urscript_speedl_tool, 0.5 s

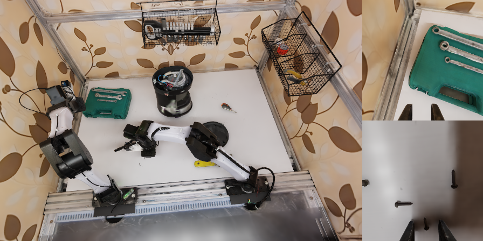R -176 942 377, -7 100 0, 0 0 100, 26. L -523 782 573, -19 71 67, 97 1 26, 19. Camera 956, -2 86 52, 100 2 0

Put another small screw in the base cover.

speedl(in_tool([-0.001, 0.000, 0.000, 0.01, 0.00, -0.01]), a=5) # right
rq_move(255) # right
speedl(in_tool([0.000, 0.000, 0.000, 0.00, 0.00, 0.00]), a=5) # left
rq_move(204) # left
